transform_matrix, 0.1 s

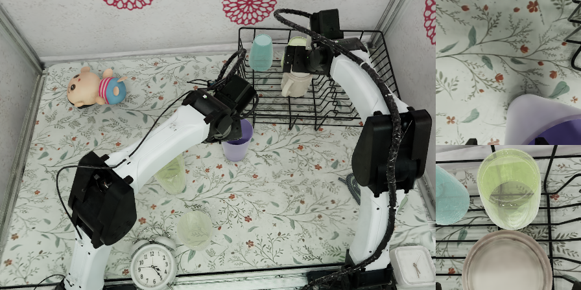R 563 -273 148, 61 -1 -79, -12 -99 -8, 93. L 382 -24 114, 40 -6 -92, 2 -100 8, 40. Camera -40 -3 835, 47 -1 -88, -7 -100 -2
right matrix: 0.782 -0.117 0.612 0.563 -0.141 -0.990 -0.009 -0.273 0.607 -0.080 -0.791 0.148; gripper: 0.093
left matrix: 0.917 0.022 0.398 0.382 0.052 -0.997 -0.064 -0.024 0.395 0.080 -0.915 0.114; gripper: 0.040

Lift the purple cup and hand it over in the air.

right matrix: 0.786 -0.109 0.608 0.566 -0.127 -0.992 -0.013 -0.273 0.605 -0.067 -0.794 0.141
left matrix: 0.915 0.030 0.402 0.382 0.061 -0.996 -0.064 -0.025 0.399 0.083 -0.913 0.116; gripper: 0.041
